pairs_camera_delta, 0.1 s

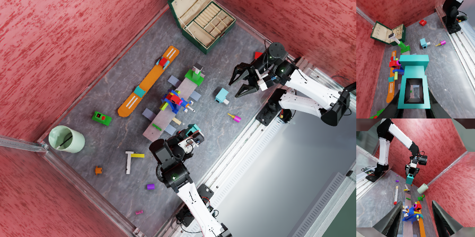R 214 -110 1025, -73 67 -14, -50 -67 -55, 55. L 29 65 1073, 33 -58 74, 65 71 27, 30. Camera 1323, 0 -20 -98

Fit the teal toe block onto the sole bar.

R: position x=-2 y=+16 z=-4 rotation rx=+4.1 ry=-6.4 rz=-4.4 grip=+1 | L: position x=+25 y=-31 z=-25 rotation rx=+12.9 ry=+1.7 rz=+4.7 grip=-30
